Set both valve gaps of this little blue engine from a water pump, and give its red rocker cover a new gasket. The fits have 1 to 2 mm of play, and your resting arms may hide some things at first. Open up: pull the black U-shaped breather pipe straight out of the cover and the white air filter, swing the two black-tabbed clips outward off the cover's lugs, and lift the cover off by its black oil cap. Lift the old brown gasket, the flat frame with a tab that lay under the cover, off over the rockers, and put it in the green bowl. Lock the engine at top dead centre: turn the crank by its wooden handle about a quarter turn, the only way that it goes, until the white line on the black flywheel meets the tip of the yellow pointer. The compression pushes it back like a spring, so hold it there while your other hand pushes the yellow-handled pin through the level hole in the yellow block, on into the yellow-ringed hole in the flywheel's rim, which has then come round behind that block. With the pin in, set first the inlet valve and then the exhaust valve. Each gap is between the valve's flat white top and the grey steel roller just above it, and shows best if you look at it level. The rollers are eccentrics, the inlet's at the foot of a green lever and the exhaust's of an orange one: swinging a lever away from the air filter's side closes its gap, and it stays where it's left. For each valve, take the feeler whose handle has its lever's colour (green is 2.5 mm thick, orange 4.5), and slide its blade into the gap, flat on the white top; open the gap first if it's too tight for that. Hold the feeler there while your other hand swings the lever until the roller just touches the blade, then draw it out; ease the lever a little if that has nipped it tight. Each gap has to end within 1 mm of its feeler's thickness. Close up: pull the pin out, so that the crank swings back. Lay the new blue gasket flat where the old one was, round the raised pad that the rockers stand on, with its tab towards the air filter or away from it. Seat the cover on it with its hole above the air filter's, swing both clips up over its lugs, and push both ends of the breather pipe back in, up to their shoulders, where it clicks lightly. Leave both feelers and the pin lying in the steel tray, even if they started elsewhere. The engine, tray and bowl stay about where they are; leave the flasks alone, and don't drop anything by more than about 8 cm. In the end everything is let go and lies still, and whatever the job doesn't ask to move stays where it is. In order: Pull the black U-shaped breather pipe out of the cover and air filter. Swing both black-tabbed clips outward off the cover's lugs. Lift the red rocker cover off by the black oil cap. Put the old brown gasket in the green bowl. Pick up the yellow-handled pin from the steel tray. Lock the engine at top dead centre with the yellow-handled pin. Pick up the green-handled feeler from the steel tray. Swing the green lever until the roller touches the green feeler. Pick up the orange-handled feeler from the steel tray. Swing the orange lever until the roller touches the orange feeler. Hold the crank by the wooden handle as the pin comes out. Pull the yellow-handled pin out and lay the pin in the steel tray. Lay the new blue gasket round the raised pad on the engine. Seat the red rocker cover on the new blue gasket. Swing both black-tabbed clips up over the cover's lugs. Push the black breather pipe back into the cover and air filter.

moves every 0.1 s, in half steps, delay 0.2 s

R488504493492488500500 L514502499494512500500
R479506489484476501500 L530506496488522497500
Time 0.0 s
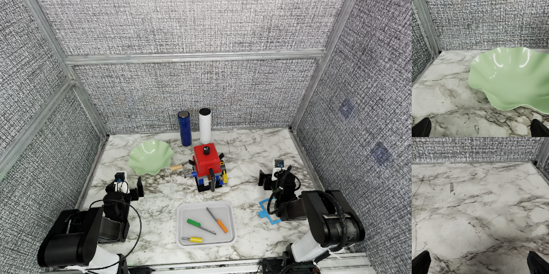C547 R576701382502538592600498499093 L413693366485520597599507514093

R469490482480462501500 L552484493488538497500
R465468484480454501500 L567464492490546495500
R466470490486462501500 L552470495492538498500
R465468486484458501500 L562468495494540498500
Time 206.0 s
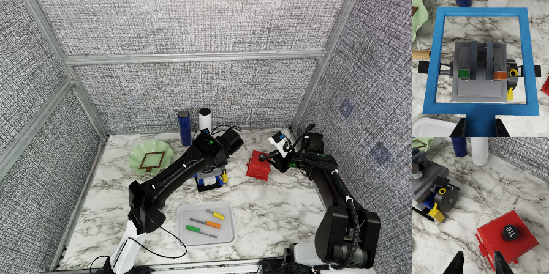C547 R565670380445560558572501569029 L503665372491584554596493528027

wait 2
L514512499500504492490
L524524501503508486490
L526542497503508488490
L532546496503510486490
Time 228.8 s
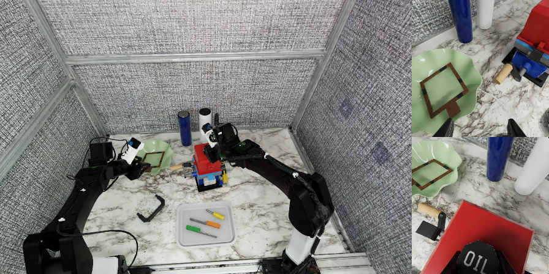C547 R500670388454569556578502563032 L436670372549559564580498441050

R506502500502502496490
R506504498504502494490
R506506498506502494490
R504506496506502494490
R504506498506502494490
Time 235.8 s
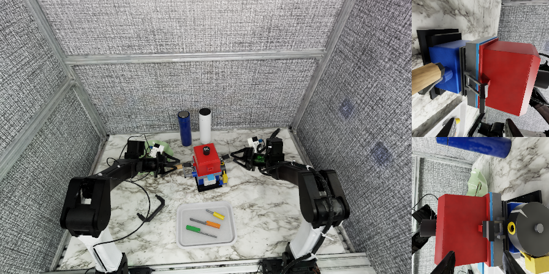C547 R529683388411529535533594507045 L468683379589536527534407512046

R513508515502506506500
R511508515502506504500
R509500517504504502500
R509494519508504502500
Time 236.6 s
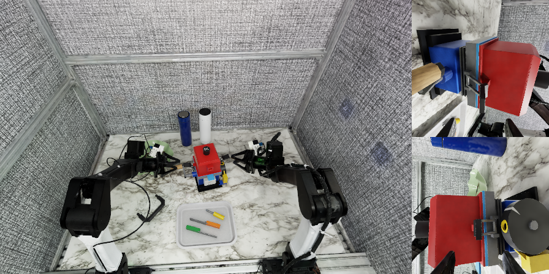C547 R529686388410527535530595503045 L468683379589536526534407512046

R509496515506504500500
R505496510
R504496506
R502496504
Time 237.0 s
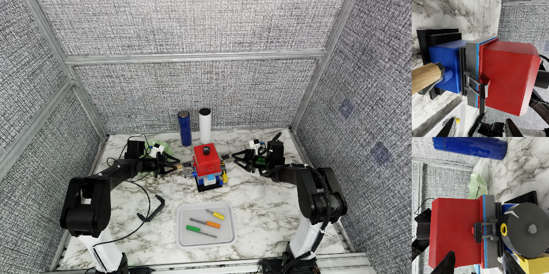C547 R531686389411526537530595505045 L468683379589536526534407512046

R500498504
R500498504
hold
hold
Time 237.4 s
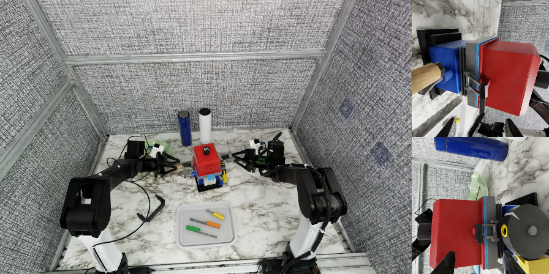C547 R531685389411526537530595505045 L468683379589536526534407512046

hold
R485500517506504496500 L514504501502502500500
R468502530512508495500 L530508500506502498500
R462504532510508497500 L540512504506502498500
R453504525508504498500 L539512510506500498500
R463498518 L531508522506498500500
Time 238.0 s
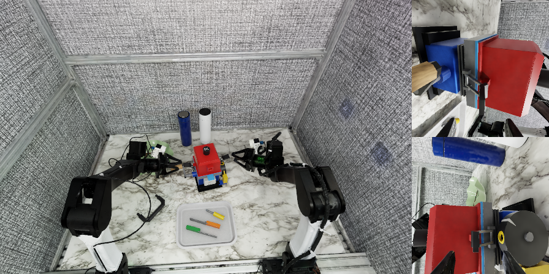C547 R528687392413527540532594506045 L472684377590535524534407511046

R471496514506500500500 L525504523506496502500
R481492509504500500476 L513502521506494502482
R488492507504498500476 L505496518506494502482
R490492503504498500474 L497494518506494502471
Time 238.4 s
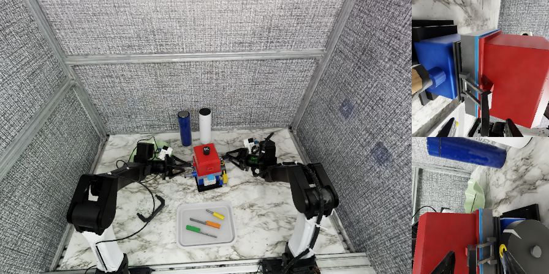C547 R524689394413527541533594507034 L477687378591535523534406511037

R492494502502498500486 L495496516506494504480
R494508496498500494493 L491502514504492506490
R498522492495500486500 L489506511501492510500
R499524488496502470500 L488514505495490524500
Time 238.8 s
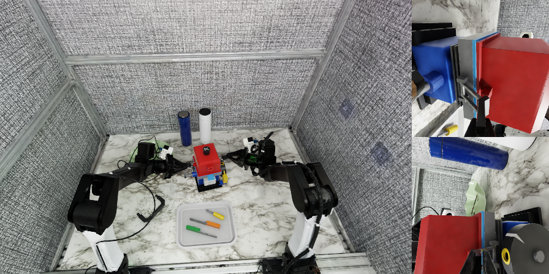C547 R524688395413526541532594508007 L477686379590535524533406510007

R497526484499502454500 L484518501488490535500
R495520482501504444500 L488518499483490549500
R495518480503504438500 L488520497481490557500
R497518480504504436500 L488518495480490563500
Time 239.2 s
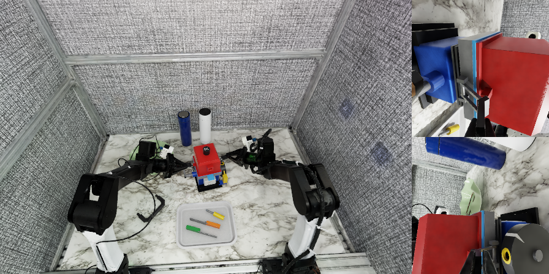C547 R523687394416536541544589511007 L478686379588542523540409512007

R497518478506504434500 L486518491480492567500
R499518478506504434500 L486516491480494567500
R501518478506504434500 L482514491480494565500
R489512481505500448500 L490508495485496557500
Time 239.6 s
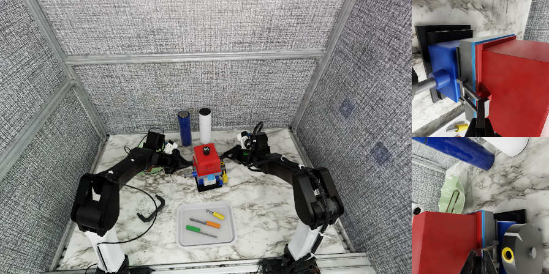C547 R520684394428553545565574517007 L481684380573565521563424517006

R479504483506498460500 L498500500489500549500
R489506485504498472500 L498498502492500534500
R495508488501498482500 L496498504497500522500
R495506488501496488500 L502496506502500508500
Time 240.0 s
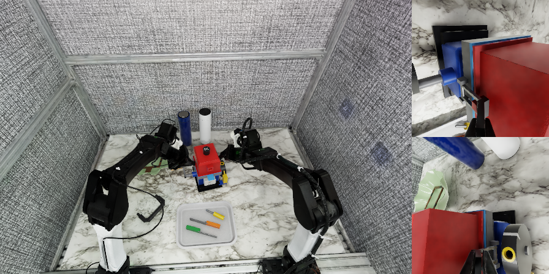C547 R517684393440565548579559519007 L483684380557581516578441521007

R493506486500496492500 L506494508
R493506486500496492500 L506494508
R493506486500496492500 L506494508
R493506488498496494500 L504494508
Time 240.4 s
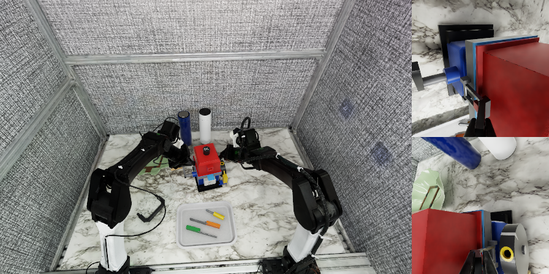C547 R517684393442565548580557519007 L483684380555582515579443522008

R493506486498496494500 L504494508
R493506486498494496500 L504494508
R493506486498494496500 L504494508
R493506488498494496500 L504494508
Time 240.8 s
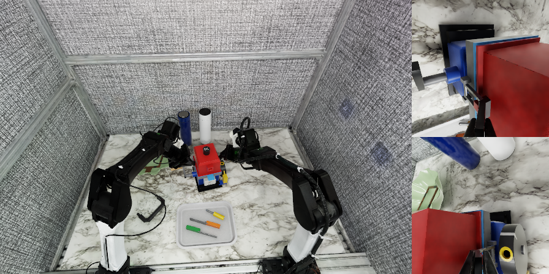C547 R517684393443566549581556519007 L483684380554583515580444522008

R493506488498494496500 L504494508
R493506486498496496500 L504494508
R493506488 L504494508
R495506488 L506494508
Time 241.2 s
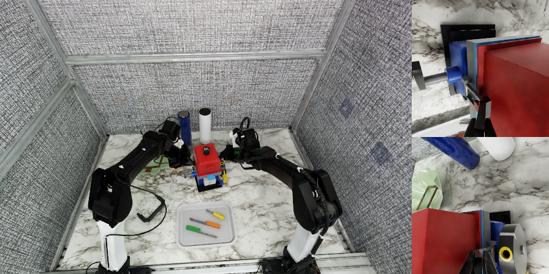C547 R517684393443566549581555520008 L483684380553583515580445522008

R495506488 L504494508
R495506488 L504494508
R495506488496496506510 L502494508506500492510
R495506486493494512510 L500494508509500484510
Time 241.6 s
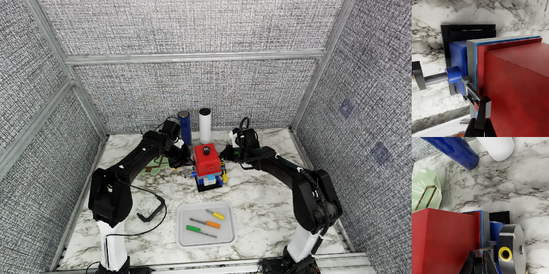C547 R517684393444566549581555520008 L483684380553583515580445522008

R497506486493494520519 L496496506507500480519
R505506490493496524513 L490498493503500476513
R508496494495498522507 L485482487501500480507
R508482494499500518500 L485470485501500484500
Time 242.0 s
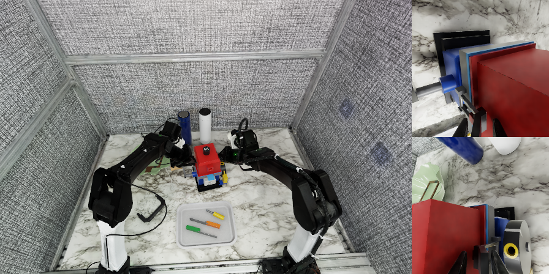C547 R516686391440566545579557521029 L484687383557580518578440519030

R525466485501500514500 L469446476501500488500
R542454472501498510500 L452432467499502490500
R568446468510490501500 L433442444490512501500
R584448465519482489500 L422460422481524513500
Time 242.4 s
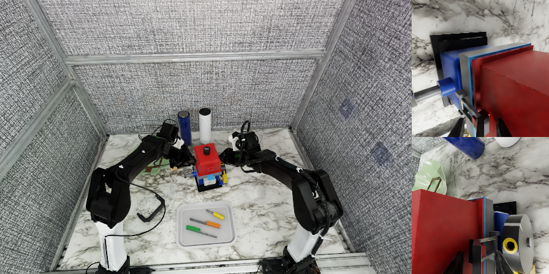C547 R517686389437565543577561520029 L483684383561577520575436517030

R568470470517482487500 L438474422481524513500
R566488466517478483500 L441492411477532517500
R570494466521474479500 L437506402473536521500
R580490464527470475500 L431510404474538527500
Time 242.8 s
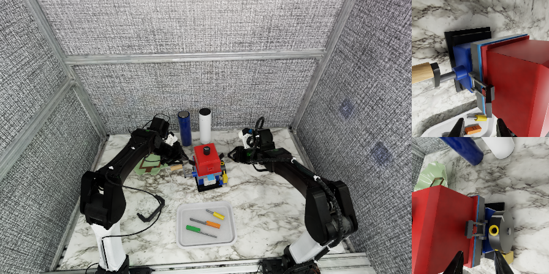C547 R529678387439564546579553531029 L475679378557581513580441511030

R588478469533468476500 L425524408476540531500
R586472471537468476500 L429542408474540535500
R580474470537468476500 L433550408474542535500
R578476468537468478500 L433550414478542537505
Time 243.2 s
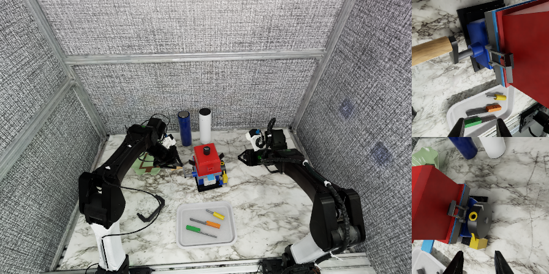C547 R541676384442566548580537548029 L468679370548588500588452497030

R576476468539468478500 L432550418482544539505
R580476470539470480500 L434560424484542539500
R582476470539472480500 L438564430488542539500
R553482475529478488500 L453546441488530529500
